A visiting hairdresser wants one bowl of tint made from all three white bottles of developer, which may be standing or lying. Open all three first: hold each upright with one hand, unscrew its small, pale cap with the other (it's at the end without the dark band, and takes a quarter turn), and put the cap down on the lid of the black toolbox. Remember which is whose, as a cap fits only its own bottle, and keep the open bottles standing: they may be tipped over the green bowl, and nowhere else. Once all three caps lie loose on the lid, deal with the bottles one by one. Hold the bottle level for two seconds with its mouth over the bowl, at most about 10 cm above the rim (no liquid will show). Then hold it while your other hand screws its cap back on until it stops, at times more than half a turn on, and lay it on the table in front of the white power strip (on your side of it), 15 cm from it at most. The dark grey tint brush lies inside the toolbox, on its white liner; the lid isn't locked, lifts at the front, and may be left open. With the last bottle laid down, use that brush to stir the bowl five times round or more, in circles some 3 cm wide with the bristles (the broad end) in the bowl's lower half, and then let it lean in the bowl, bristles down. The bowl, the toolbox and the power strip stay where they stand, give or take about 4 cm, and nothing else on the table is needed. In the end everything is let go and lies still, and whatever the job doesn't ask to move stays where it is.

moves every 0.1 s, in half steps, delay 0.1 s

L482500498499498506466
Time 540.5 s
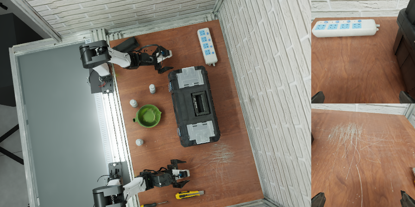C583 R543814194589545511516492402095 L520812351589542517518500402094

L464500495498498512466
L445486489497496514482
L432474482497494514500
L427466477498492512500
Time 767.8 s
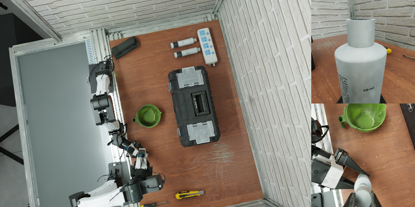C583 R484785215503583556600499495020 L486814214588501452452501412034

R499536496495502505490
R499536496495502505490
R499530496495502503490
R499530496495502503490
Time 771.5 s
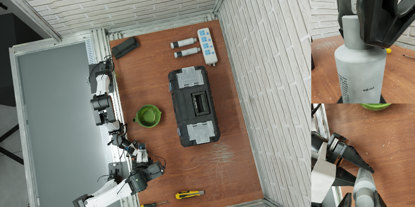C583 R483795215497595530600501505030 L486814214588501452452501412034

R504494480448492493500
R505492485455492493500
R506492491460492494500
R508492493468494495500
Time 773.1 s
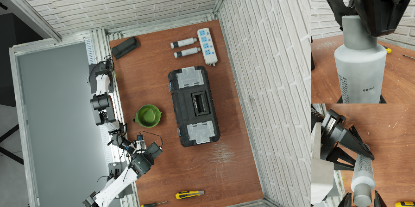C583 R484794214499600498599501514030 L486814214588501452452501412034

R502500500502504498471
R500504500502508498471
R500508500502510498481
R500508500502512500481
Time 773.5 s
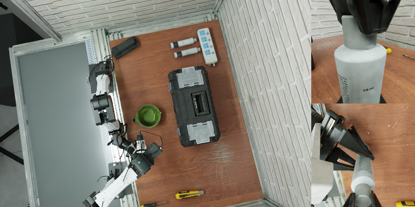C583 R484794214499600499599501512021 L486814214588501452452501412034

R500512500502534500481
R500516500502554498490
R500520500502572498490
R502522502502580498490
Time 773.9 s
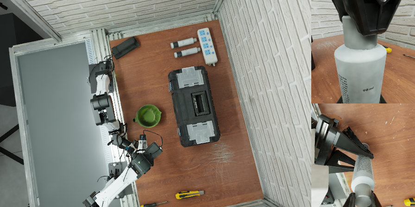C583 R484795214499600499600501493021 L486815215588502452452502412034

R502520500502584498490 L500494498
R502522500502588498490 L500492498
R502522500500590500490 L500492498
R502524500500592500490 L500492498
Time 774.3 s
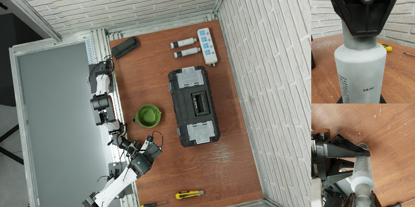C583 R484795214499600500590501457021 L486815215588502452452502412034

R502528500500596500490 L500492498
R500500500500500500490 L500492498
R500500500500500500490 L502492500
R502500502500492500490 L502492500
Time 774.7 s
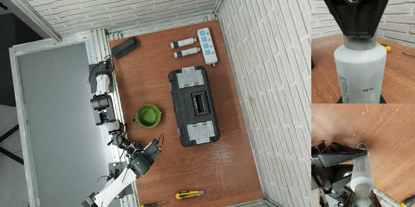C583 R484795215500600500581501441020 L486815215588501452452502412034

L500494498
L501494496
R500504500500506500490 L501496496
R500504500500516500490 L501496496
R500504500500526500490 L501496496
R500504500500534500490 L501496496
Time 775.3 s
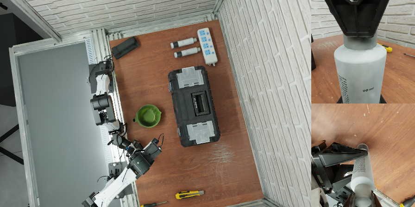C583 R484794215500600500579500439020 L486815215588501452452502412034

R500500500500500500490 L500496498
R500500500500500500490 L502496500
L504498503
hold
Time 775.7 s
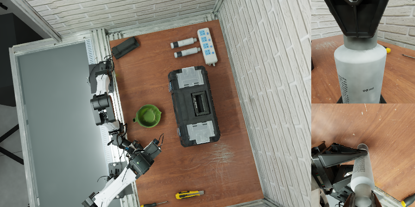C583 R484794214500600499578499438020 L486814214588501452452501412034

R500504502
R500504502
R500504502500500500514
R500504502500500500514
R500504500500502500512
L496514501508502502490
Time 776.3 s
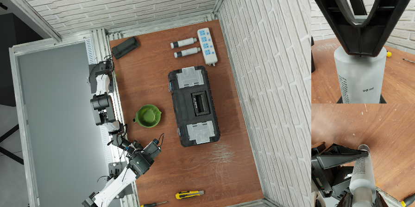C583 R484794214500600499578499438033 L486811214589497454454497411034

L496524501512504502490
L496524501512504502490
R496492497500500502500 L496524501512504502490
R495480495 L494522499512504502490
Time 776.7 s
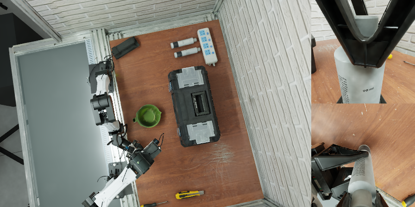C583 R484794214500600499578499437033 L486812215589498454454498411034

R496462497502500500500 L496516499508504502490
R498446500505500497500 L498510498
R504434503510500492500 L498506500504502501490
R502432500513500488500 L500506500
